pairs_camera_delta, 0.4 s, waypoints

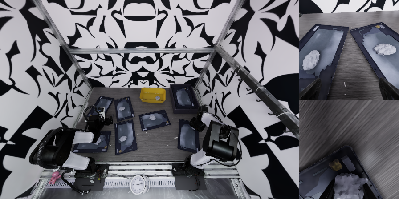R 364 228 822, 11 52 84, 72 55 -43, 42. L -358 134 846, 2 -40 92, 100 4 0, 94. Camera 801, 1 -62 -78

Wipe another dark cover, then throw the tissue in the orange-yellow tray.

R: position x=-39 y=+39 z=-25 rotation rx=-0.1 ry=+0.1 rz=+0.0 grip=-42 | L: position x=+0 y=+0 z=+0
